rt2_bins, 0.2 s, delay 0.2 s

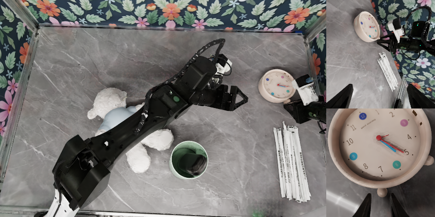R 422 -446 29, 46 23 -86, 39 -92 -4, 29. L 392 -198 163, 12 -88 -46, -40 -47 79, 84. Camera 156 0 762, 31 2 -95, 4 -100 -1

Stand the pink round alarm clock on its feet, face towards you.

0 128 128 128 128 127 128 199 128 128 128 128 128 128 30
